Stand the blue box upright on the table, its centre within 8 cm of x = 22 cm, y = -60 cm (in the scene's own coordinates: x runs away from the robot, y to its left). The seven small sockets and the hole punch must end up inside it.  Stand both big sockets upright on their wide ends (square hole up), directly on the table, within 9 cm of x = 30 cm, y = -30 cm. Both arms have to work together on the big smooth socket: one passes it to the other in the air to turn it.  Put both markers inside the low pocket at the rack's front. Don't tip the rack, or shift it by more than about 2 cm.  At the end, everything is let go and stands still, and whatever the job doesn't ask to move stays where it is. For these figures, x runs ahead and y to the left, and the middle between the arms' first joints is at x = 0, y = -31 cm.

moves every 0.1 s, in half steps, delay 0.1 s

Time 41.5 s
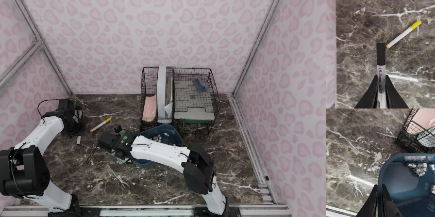C550 R471688342496589546591484538006 L401692372489593535599509507017

R657500518505562487495 L627474503506590511490
R658502516504560486495 L631478503506590511490
R664506517502558486495 L637480505506590511490
R667508516502554486495 L643480510509590510490
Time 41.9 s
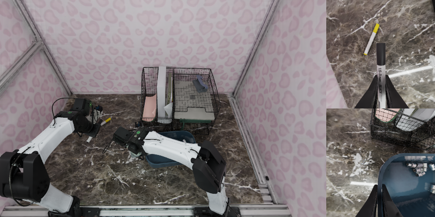C550 R488690347508589545598486510006 L421689372500592539592516463017

R667510511502548484495 L649480517509590510490
R663510510502542484495 L655488519509590510490
R657510509502538486495 L658500521504590510490
R655512509500536485495 L661506520504590512490
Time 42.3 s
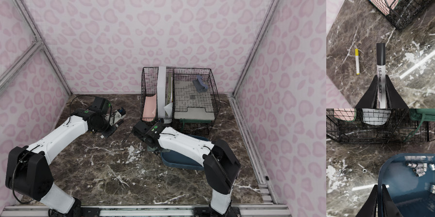C550 R509693352518589541598486486006 L445687373512591541565524427017

R641520505500532485495 L662508527502588510490
R628528500500528485495 L661512529500584511490
R595544490498518484495 L655520539498574510490
R569554481496510483495 L648526545496566509490
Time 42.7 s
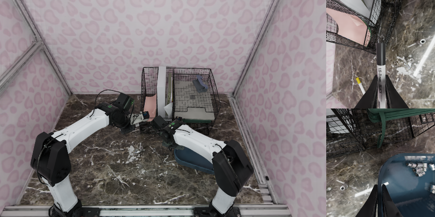C550 R526697357525589538594487468006 L471687378523590536527529408017

R545552475496502483495 L627534549498552506490
R539546473494500482495 L611540546497542503490
R541540469491500479495 L577544534495528502490
R543540466487500479495 L554542527494518500490
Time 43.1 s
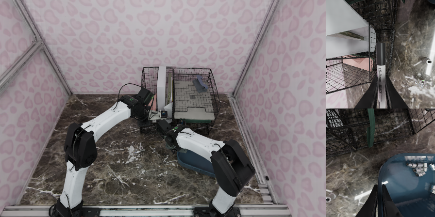C550 R530703357526588539593487467006 L491690388528590532503533406017

R538534466488502482495 L527534507492512499490
R535530467488502482495 L515524500492508499490
R535526469487504484495 L510516496493506497490
R535524469487504484495 L512516496494506498490
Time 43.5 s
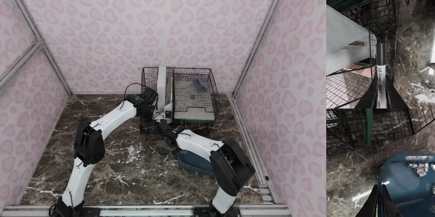C550 R531705357527588539593485467006 L495693391529591531499533405017

R533524468487504484495 L512516496494506498490
R533522468489504485495 L512516496494506498490
R529518471488504486495 L512514498494504498490
R523512475491502490495 L508512497494504498490
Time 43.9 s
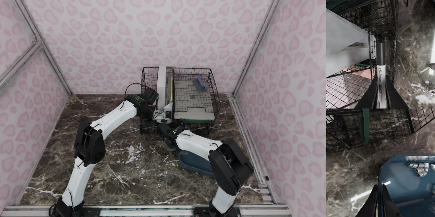C550 R532707356530588538593482467006 L496694391530591530498532405017

R516504483494502493495 L503506497
R512500488495502496495
R508498490
R508498492
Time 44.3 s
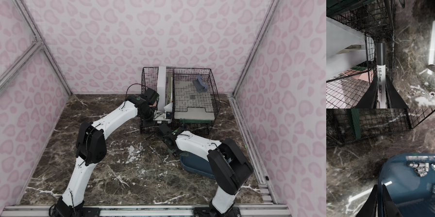C550 R534708354533588536592480466006 L497695390531591527496530405017

R505498493
hold
hold
R497498503
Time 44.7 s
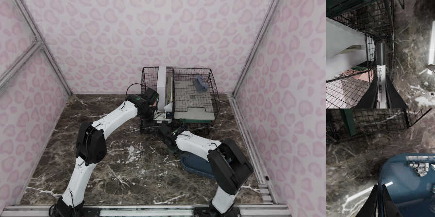C550 R535708353534588534591477466006 L497695390531591527496530405017

R497498503
R497498503
R497498503
R497498503
R497498503
R497498503
R497498503
R498498504502498501525 L502522516505498498490
R498498504502498501525 L505544530509498495490
R501498498500500500518 L504570532506498496490
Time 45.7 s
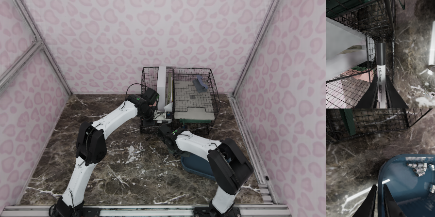C550 R535708353535588534591477467021 L497696391532591528497531405017

R504498491496502498500 L499586528503498499490
R507466488496500494500 L493580521499498502490
R508432486494498489500 L490566513497498503490
R507382499502486475500 L494538510
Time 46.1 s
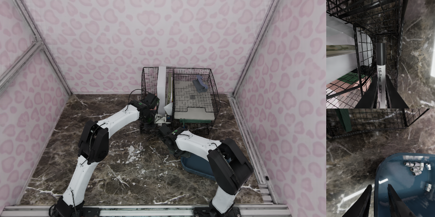C550 R537707351537587531591473469030 L497707393531591528497530405017

R506348507509472463500 L495522507
R512342507512458444500 L496514505
R518346508513450434500 L494510504
R516356520513446427500 L495512502
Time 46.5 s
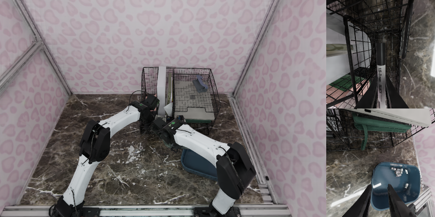C550 R535685354545579543589460480030 L497709394531591528497530405017

R511358535514442426500 L495512502
R503358564517444429500 L493512501
R499360584519446434500 L494510500
R495372604521452446500 L492510499
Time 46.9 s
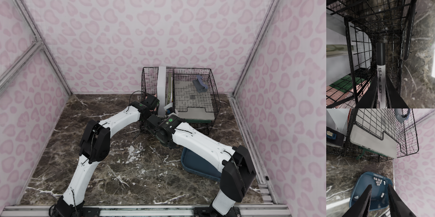C550 R536665360553558562573432501030 L498709394532590528497531405017

R495386615523458455500 L490508498
R502404629522466468500 L490506498
R505420639521470476500 L488506497
R515452645517478485500 L488506497
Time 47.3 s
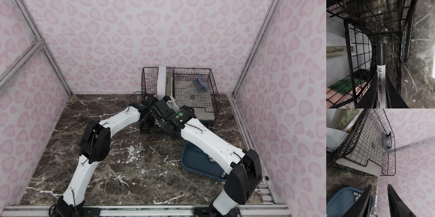C550 R539650375551541575554416509030 L498710394533590528497531405017

R517478650512480492500 L490506498
R513502655509484499500 L490504498
R509516660506484502500 L490504498
R506508652508486506500 L490504498
